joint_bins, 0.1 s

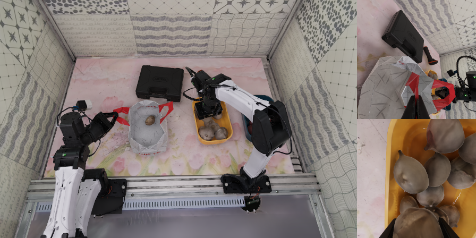R joints 31 98 78 -65 3 15, 282 -145 106, 8 -1 -100, 26 -97 3, 50. L joints 3 29 30 -28 30 -47, 229 229 218, 79 -48 -37, 4 -57 82, 4. Camera -188 4 925, 49 -3 -87, -3 -100 1

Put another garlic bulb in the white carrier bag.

128 125 141 115 128 132 125 128 128 128 128 128 128 1
